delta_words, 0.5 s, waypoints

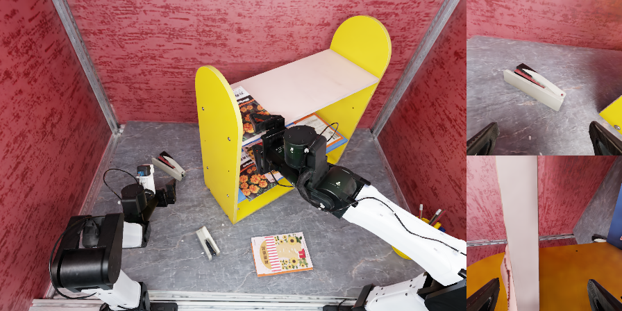R 64 477 468, -47 21 85, 12 98 -18, 87. L -236 778 524, 14 32 94, 98 -15 -9, 88. Camera 871, 1 77 64, 100 -2 0

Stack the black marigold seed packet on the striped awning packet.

R left 2 up 12 away 7 tipaway 2 cw 1 tipleft 2 open 1 L right 0
